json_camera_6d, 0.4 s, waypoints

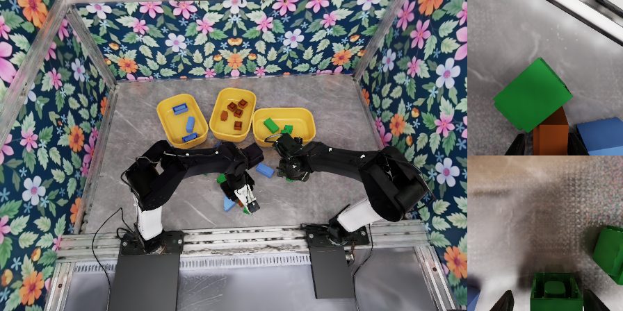R 213 65 955, 5 23 97, 98 19 -10, 56. L 25 150 905, 16 65 74, -86 46 -22, 34. Camera 896, -1 -48 -88
{"right": {"position": [0.213, 0.065, 0.955], "rotation": [0.205, -0.955, 0.213, 0.977, 0.188, -0.096], "gripper": 0.056}, "left": {"position": [0.025, 0.150, 0.905], "rotation": [0.483, 0.606, -0.632, -0.861, 0.459, -0.219], "gripper": 0.034}}

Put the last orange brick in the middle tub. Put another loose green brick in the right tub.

{"right": {"position": [0.216, 0.066, 0.955], "rotation": [0.211, -0.953, 0.218, 0.976, 0.192, -0.105], "gripper": 0.056}, "left": {"position": [0.023, 0.152, 0.905], "rotation": [0.485, 0.607, -0.630, -0.860, 0.461, -0.218], "gripper": 0.034}}
